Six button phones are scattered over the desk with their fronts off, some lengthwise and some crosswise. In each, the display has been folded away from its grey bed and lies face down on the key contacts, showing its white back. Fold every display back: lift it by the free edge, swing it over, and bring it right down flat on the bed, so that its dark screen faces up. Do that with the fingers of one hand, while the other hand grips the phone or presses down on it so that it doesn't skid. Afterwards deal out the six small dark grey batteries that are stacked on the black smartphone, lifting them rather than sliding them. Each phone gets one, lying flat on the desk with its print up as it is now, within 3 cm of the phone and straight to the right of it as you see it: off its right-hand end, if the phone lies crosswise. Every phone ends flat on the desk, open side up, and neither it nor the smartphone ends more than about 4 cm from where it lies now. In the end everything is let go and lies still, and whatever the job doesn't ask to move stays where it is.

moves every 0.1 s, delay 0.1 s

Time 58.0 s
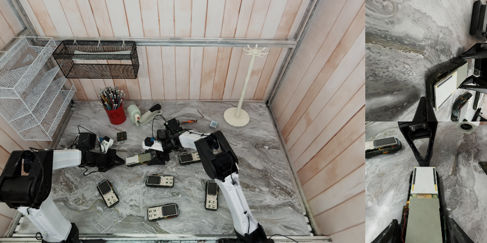C550 R461714373416550480477500597066 L436713368563572530573432511000

R500500501500500499484 L509501504495498498500
R500500500500500500486 L508498505497498498500
R500500500501500500490 L508497505498498498500
R499500499501500500492 L508487506501499498500
R499500499501500500492 L508477508504499498500
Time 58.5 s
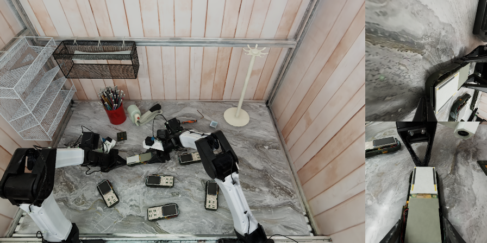C550 R461714374416550480477501597054 L438714368563573527572432515000

L509474508504500498500
R498500499 L509471508505500498500
R498500498 L511468509505501497500
R498500498 L513467509505501497500
R499500498 L514468510505500498500
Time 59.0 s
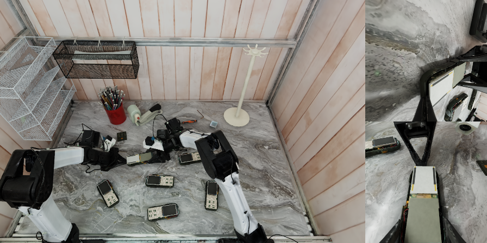C550 R461714374416550480477500597054 L438711368562573527572433515000

R499500498 L514470510505498500500
L516473513505497500500
R502500500 L518474517506496501500
R502500500 L521482514511495501500
R502500500 L521490510516493501500
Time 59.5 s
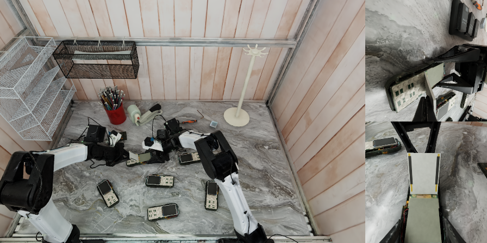C550 R460714374416550480477499597054 L447704370564571528572431511000

R502500500 L522501509509494499500
R502500500 L522507512500496497500
R502500500 L518507522498497497500
R502500500 L514510523497497499500
R502501500 L509508518499498500500
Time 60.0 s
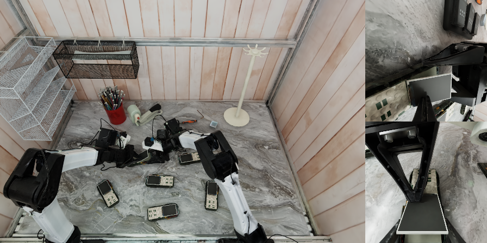C550 R460714374416550480477499597054 L456709371565571528571431511000

R502500500 L505507513500499501500
L501507509
L499509506499499502500
L495494507501497502500
L491479509504496502500
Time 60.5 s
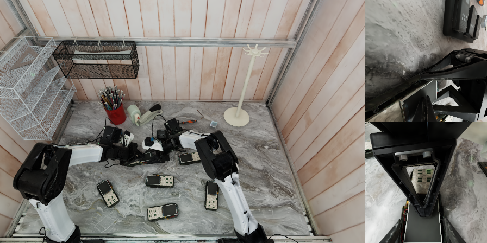C550 R461714374416550480477500597054 L458710374566570527570430511000

L483472506504496502500
L477466503504497502500
L468471498504497502500
L464481490502498502500
L479495491499500502500
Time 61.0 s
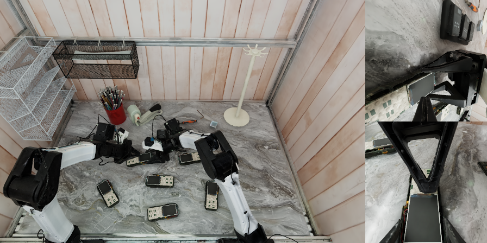C550 R461714373416550480477500597054 L452704374564571529571430512000

L494505494497502502500
L503505498498503501500
L502503501
L501498502
L501495504
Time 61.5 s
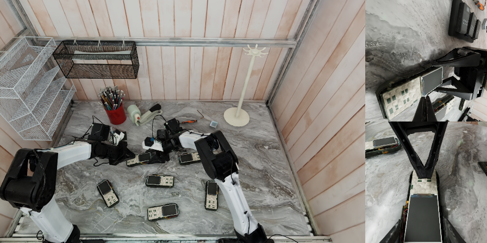C550 R461714373416550480477500597054 L448705371564573526572432514000

L501495504
L501495504
L500496504
L500497503
L500498502
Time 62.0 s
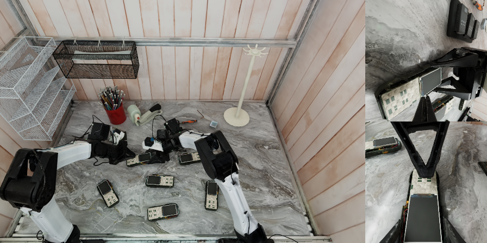C550 R461714373416550480477500597054 L449704372564572526572432513000

hold
hold
hold
R500500501500500500529 L495491502503499500500
R500500501500500500529 L491481504505498499500
R498482502503500502518 L490481503505498499500
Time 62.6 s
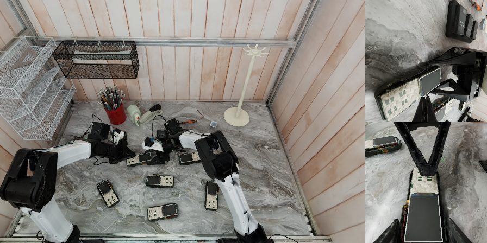C550 R461714373416551480477501597073 L449704372564572527572432512000

R496464504506500505500 L489482502504498499500
R497454504506500505500 L487487499503498500500
R497449504506501505500 L485490496
R500461506503506503500 L477495489499498505500
R503475507500511501500 L470500482497496509500
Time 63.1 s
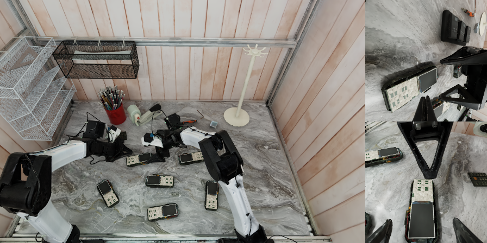C550 R461703374415550484478494597082 L445699373563571531572431510000

R503486512497523499500 L461499475497495515500
R500489520495532498500 L453497470497494520500
R501485533495542498492 L445493467498493524500
R500478543497548499492 L440493464497492527500
R502473550495553497484 L437495460496492529500
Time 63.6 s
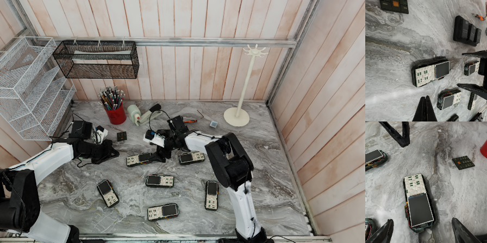C550 R466702376419558506509502600077 L431694367549580536582444513000

R504471553492556495484 L436496458495491529500
R508486553489558492484 L434491461496491530500
R511501551488559490490 L433486465497491530500
R516507546488559490493 L431485466496491529500
R520516541487559489500 L431485466496491528500
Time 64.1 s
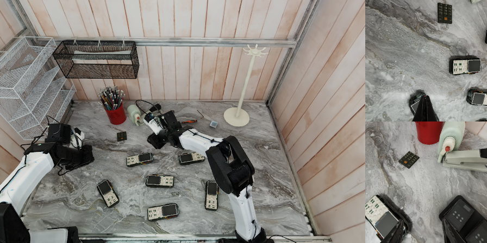C550 R468695392444569545567506574052 L409687356517590541594472522000

R522521533488553489500 L436486469496491525500
R521518529490548489500 L443487472496493523500
R518517520493537492500 L455488478496494518500
R515518513495529493500 L464489483497495515500
R515519506496519495500 L483499491496499507500
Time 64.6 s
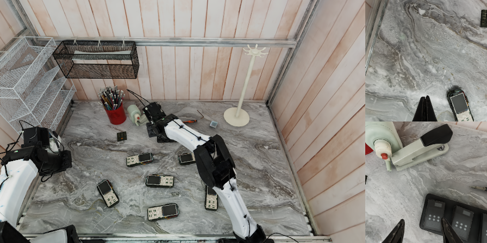C550 R473698404482580557596502527050 L389682348491591539595496531000

R512516507498513497500 L497508497495502501500
R507512507500509499500 L501509499495502500500
R502507509501506501500 L500507499496500500500
R498506510502505502500 L499502498
R496505510502504502500 L498500498
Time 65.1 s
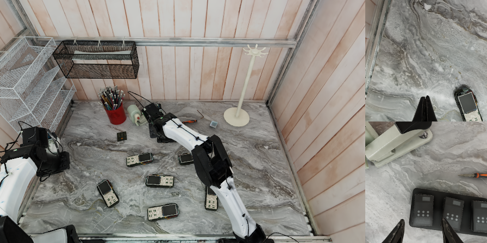C550 R477701403493584554599498516050 L387684347490593536596499529000

R496506510503503502500 L498499498
R496506509503503502500 L498499498
R496506508502503502500 L498499499
R496502507502502502500 L498500499
R497498505502501502500 L498500499
